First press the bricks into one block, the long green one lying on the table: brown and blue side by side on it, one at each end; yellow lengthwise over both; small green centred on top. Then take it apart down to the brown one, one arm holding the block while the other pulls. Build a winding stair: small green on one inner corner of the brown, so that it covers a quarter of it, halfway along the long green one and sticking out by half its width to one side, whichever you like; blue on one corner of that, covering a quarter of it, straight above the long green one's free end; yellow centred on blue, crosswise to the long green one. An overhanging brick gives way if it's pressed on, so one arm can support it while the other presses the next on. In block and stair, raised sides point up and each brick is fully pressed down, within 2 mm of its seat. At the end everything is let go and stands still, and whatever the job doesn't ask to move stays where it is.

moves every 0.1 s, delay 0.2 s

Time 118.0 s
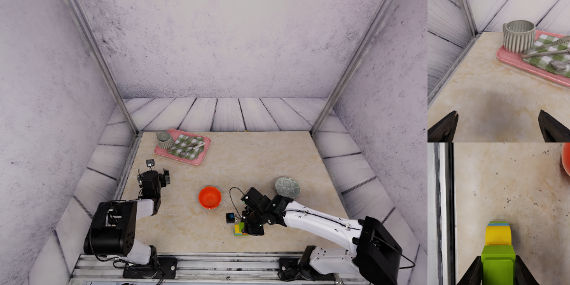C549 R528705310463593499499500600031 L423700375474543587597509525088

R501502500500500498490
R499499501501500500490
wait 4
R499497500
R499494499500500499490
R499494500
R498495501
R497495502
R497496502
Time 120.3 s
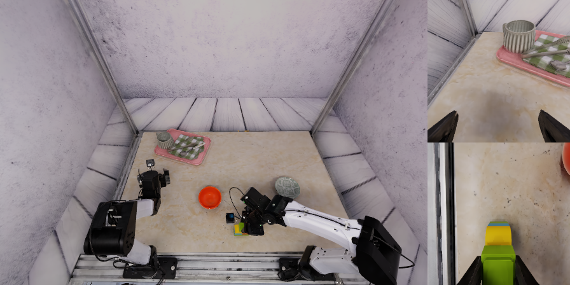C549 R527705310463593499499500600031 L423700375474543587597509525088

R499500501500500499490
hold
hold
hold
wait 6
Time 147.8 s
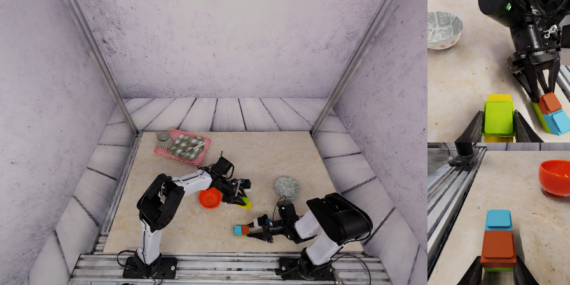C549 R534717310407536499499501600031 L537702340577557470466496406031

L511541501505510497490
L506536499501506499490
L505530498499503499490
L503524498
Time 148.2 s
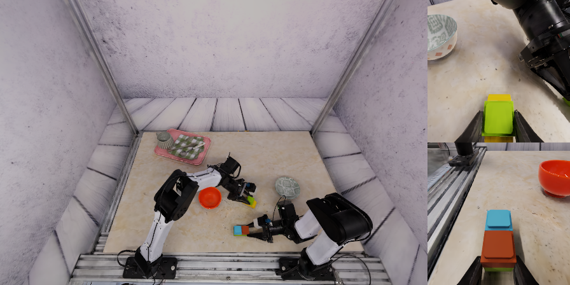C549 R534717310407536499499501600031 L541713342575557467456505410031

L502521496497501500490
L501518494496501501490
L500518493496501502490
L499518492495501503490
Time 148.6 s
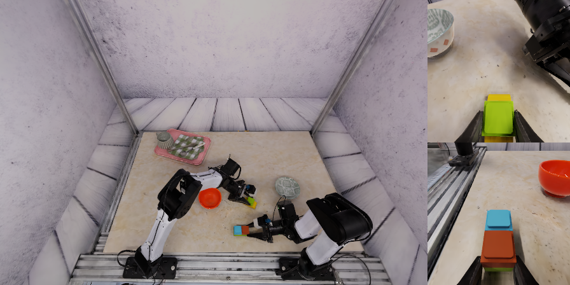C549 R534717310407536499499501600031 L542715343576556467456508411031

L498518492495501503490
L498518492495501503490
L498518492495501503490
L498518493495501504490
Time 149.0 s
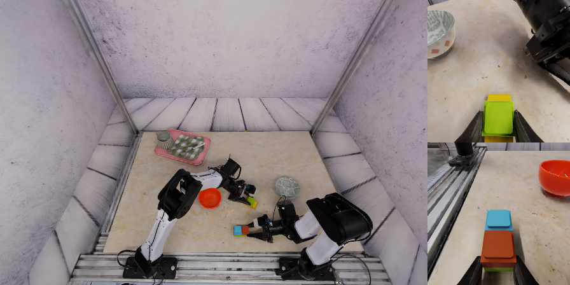C549 R534717310407536499499501600031 L542715343576555467455508411031

L496518494496500505490
L496517496497499505490
L494517496498499506490
L494517497498499506490
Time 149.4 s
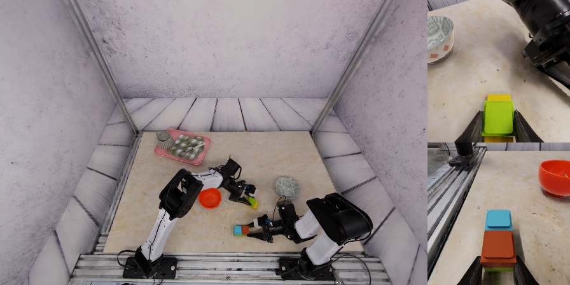C549 R534717310407536499499501600031 L543715343577552464454507412031

L494517496498498507490
L494516497499498507490
L494516497499498507490
L494516497499498507490
L494516497499498507490
L494516496498498507490
L494516497499498507490
L494509498497499508490
L495502499495499510490
L496490511495499509490
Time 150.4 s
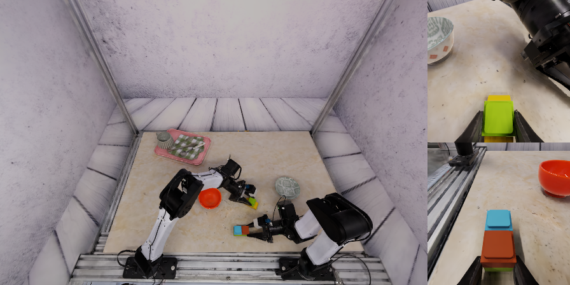C549 R534717310407536499499501600031 L543715343577552464454507412031

L497477523498498507490
L490478537501497504490
L482481547504496500490
L477484548504496497490
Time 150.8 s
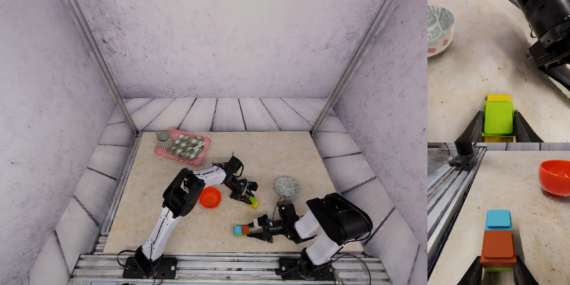C549 R534717310407536499499501600031 L544715346572557461454498411031

L477486545504497495490
L482489532504499495490
L485493522504500496490
L488495514503500497490
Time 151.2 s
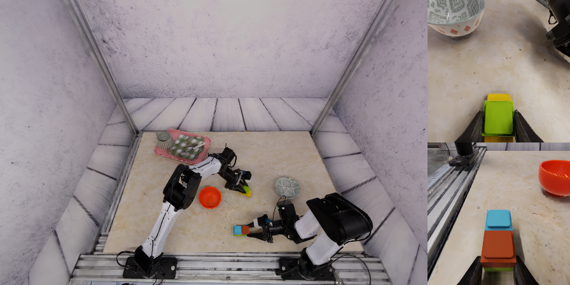C549 R534717310407536499499501600031 L537715361574558466458500409031

L489497512503499498490
L491497511502498499490
L492497511502498500490
L493497510
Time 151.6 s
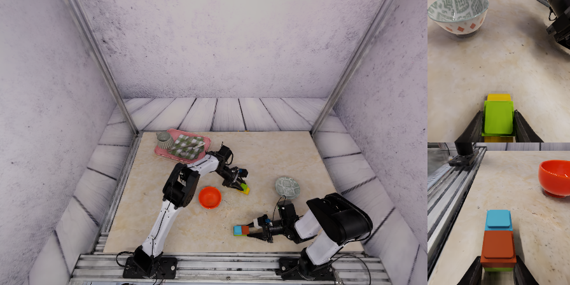C549 R534717310407536499499501600031 L535715362575556465457502410031

L494497509502498500490
L494497509502498500490
L494497509502498500490
L494497509
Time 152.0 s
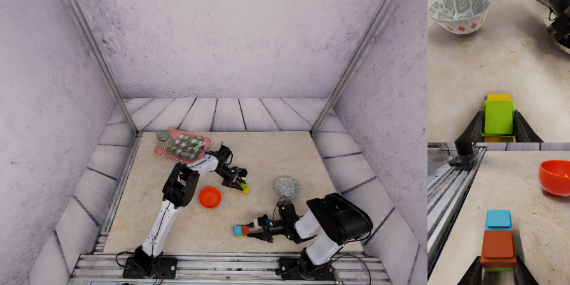C549 R534717310407536499499501600031 L535715362576556465457502410031

L496498507
L499497504
L501497502
L502497501
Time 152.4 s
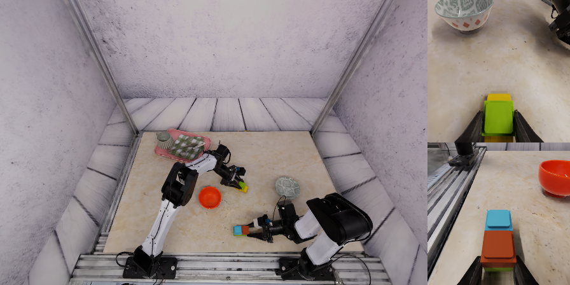C549 R534717310407536499499501600031 L533715364576556467459502409031

L502497501
L502497501
L502497501
L502497501
L502497500
L502497500
L502497500
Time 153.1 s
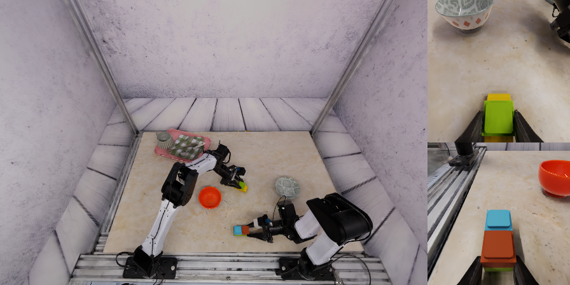C549 R534717310407536499499501600031 L533715364576557467459502409031

L502498500
L502498500501500499530
L501498500501500499530
L501498499500500500526
L502496497
L502495496498501498500
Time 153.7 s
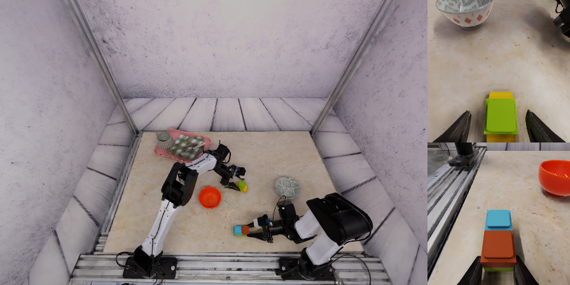C549 R534717310407536499499501600031 L533716365575559469459504409059

L502495497498501498500
L501495497
L501495497
L502495497
L502495498
L502496499
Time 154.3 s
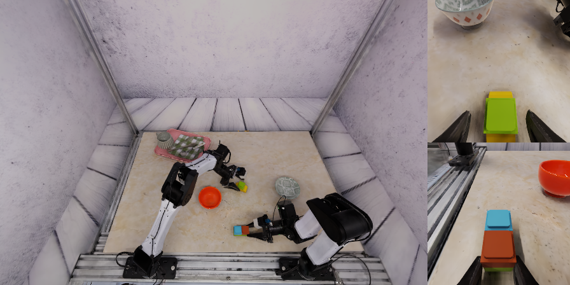C549 R534717310407536499499501600031 L533716365575558469459503409060

L501496500
L501497501
L501498501
L501498502
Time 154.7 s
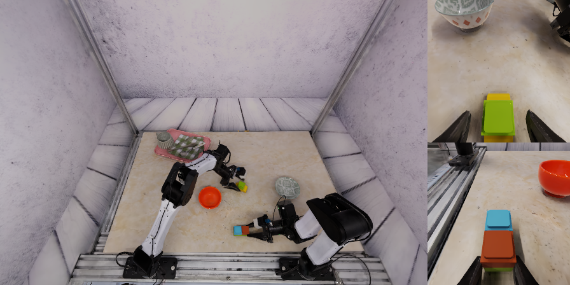C549 R534717310407536499499501600031 L533716364575557467459502409060

L500498502
L500499501
hold
hold
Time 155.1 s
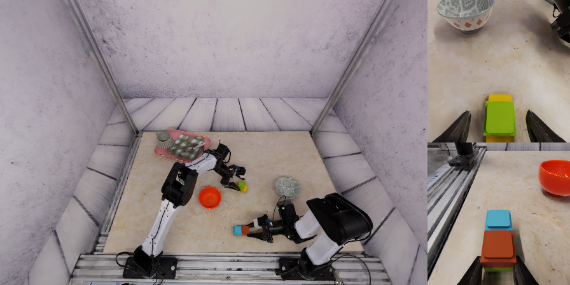C549 R534717310407536499499501600031 L533715365576557468459503409060

hold
L497496500499499500500
L495490501498498501500
L493477506498496500500
L491465513499494499500
L489448511503489495500
L488433506506485492500
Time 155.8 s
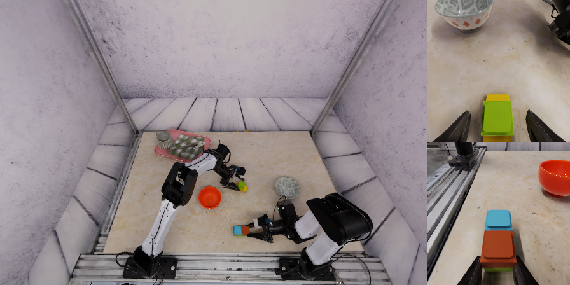C549 R534717310407536499499501600031 L532714364575557467460500408060

L490439477506481490500
L496453457506479489500
L495474440503477491500
L498485438502477492500
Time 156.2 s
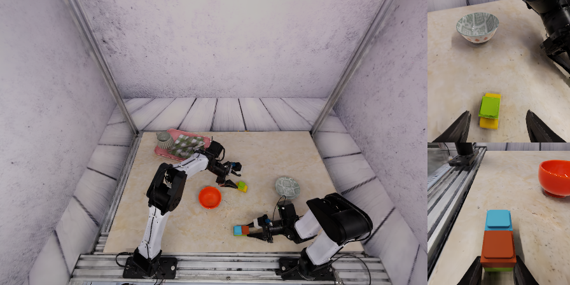C549 R534717310407536499499501600031 L525699356582553479474502403060

L496488444503477493500
L493487452503476493500
L494486460505479492500
L494487463505481492500
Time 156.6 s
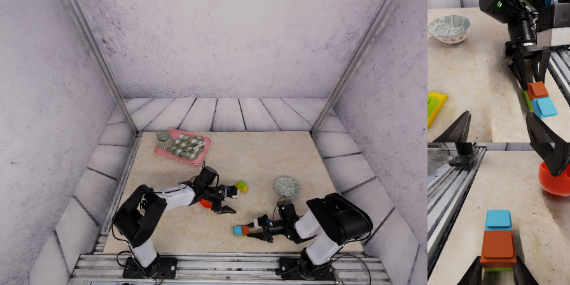C549 R534717310407536499499501600031 L521700327585551488488497401060

L497492471506485492500
L498498476506488492500
L501507495506491493500
L501514508506493494500
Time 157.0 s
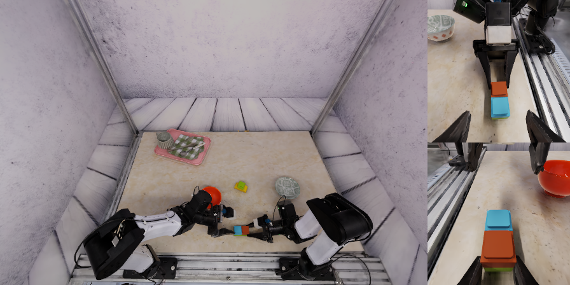C549 R534717310407536499499501600031 L518701309588548495495498400060

L503514519505493495500
L502514520505492497500
L507508517505493496500
L512506514505494496500
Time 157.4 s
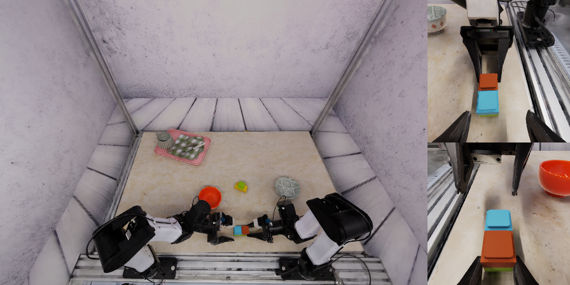C549 R534717310407536499499501600031 L518709308588548496497498400060

L515508512504494497500
L517507511504495497500
L517503511504495497500
L514501512504495497500
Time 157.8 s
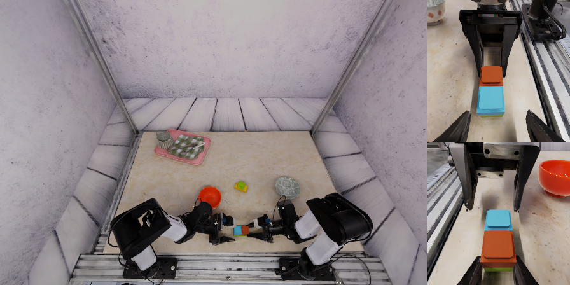C549 R534717310407536499499501600031 L520715308587549496497496400060

L510498512504495497500
L507496511504495497500
L505494511505495497500
L505493511505495497500
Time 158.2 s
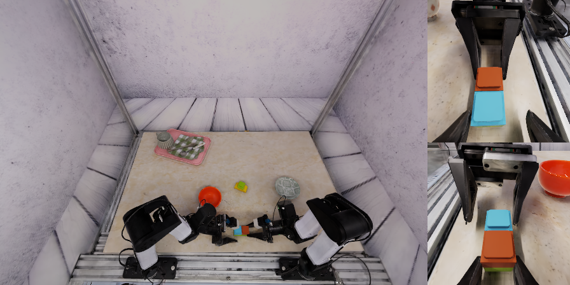C549 R534717310407536499499501600031 L522717308587549496497496400060

L505494511504495497500
L504494510504495497500
L504495508503496498460
L502497506502497498460
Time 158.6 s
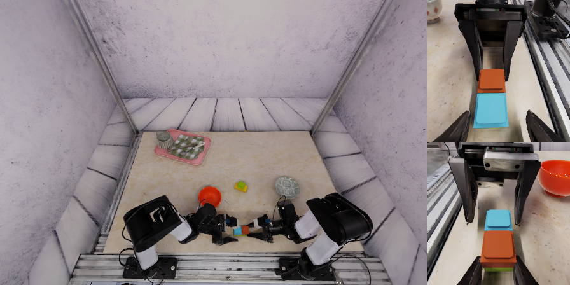C549 R534717310407536499499501600031 L523716309588548498499498400060

L501499503501498499460
L501499502501499499471
L501499501501500499471
L501499501501500499471
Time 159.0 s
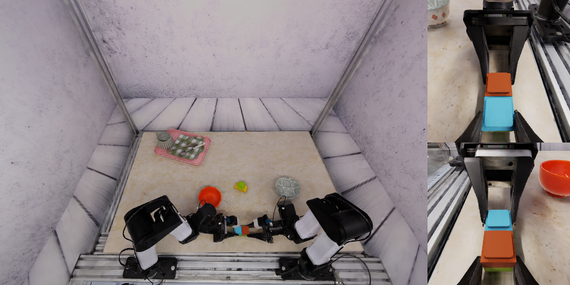C549 R534717310407536499499501600030 L523716310588547501501499400030

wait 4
L501499503506499500490
R500501501 L501498505512498500490
L501497506518498500490
L501495506524497500490
L501493506528497501490
L501492506529497501490
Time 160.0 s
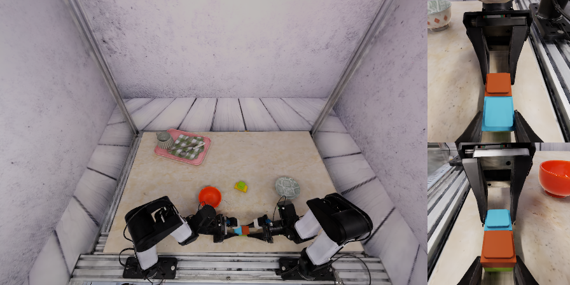C549 R534717310407536499499500600030 L523715310588546505502508400030

L500492505529498501490
L500491504528498501490
L499493502524499502490
L498494500520499502490
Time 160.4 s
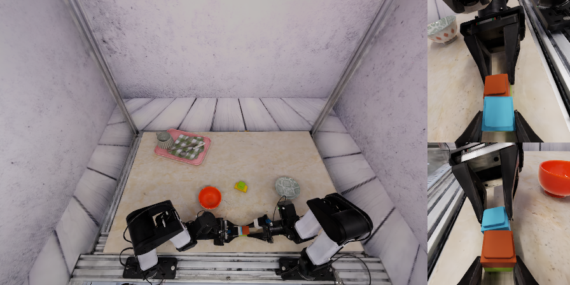C549 R534717310407536499499500600030 L523715309588545517502532405031

L498495501514499502490
L499493501509500501490
L499490500505501500490
L499488500503501499490
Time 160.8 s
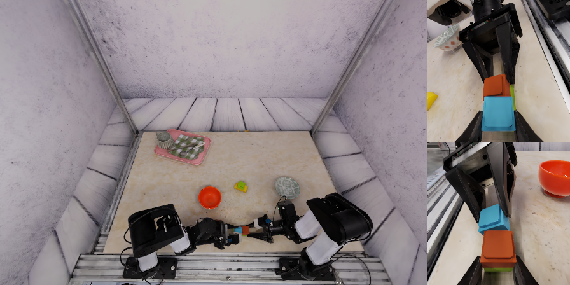C549 R534717310407536499499500600030 L523714309587544523501545411031

L499489500
L499492500
L499495499
L499495499
